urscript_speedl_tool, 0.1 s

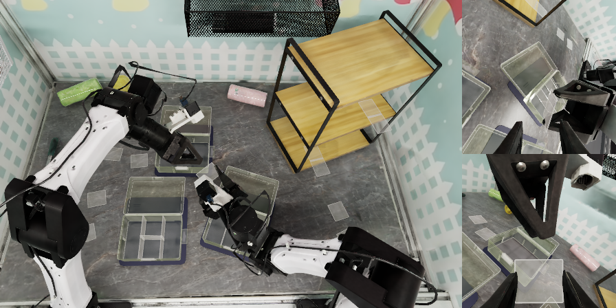R -21 700 311, -48 11 87, 77 -41 48, 47. L -64 669 351, 75 65 -14, 42 -62 -67, 39. Camera 863, 4 88 47, 100 -4 0

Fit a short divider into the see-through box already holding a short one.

speedl(in_tool([-0.003, -0.005, -0.003, -0.02, -0.01, -0.02]), a=5) # right
rq_move(140) # right
speedl(in_tool([-0.032, 0.026, 0.045, -0.11, 0.01, 0.62]), a=5) # left
rq_move(146) # left
